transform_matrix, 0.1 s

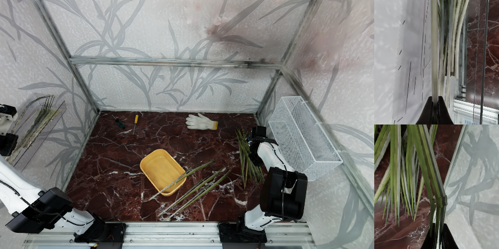R 305 -456 118, 13 -53 -84, 28 -79 55, 6. L 207 554 400, 47 41 -78, 4 -89 -45, 6. Camera -109 -39 895, 64 -2 -77, 0 -100 3
right matrix: 0.952 0.278 0.130 0.305 0.303 -0.789 -0.534 -0.456 -0.046 0.548 -0.835 0.118; gripper: 0.006
left matrix: 0.884 0.040 0.466 0.207 -0.176 -0.894 0.412 0.554 0.433 -0.446 -0.783 0.400; gripper: 0.006

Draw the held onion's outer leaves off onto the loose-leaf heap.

right matrix: 0.956 0.251 0.151 0.281 0.291 -0.759 -0.583 -0.474 -0.032 0.601 -0.799 0.073; gripper: 0.004
left matrix: 0.951 -0.005 0.308 0.193 -0.142 -0.896 0.421 0.561 0.274 -0.444 -0.853 0.371; gripper: 0.004
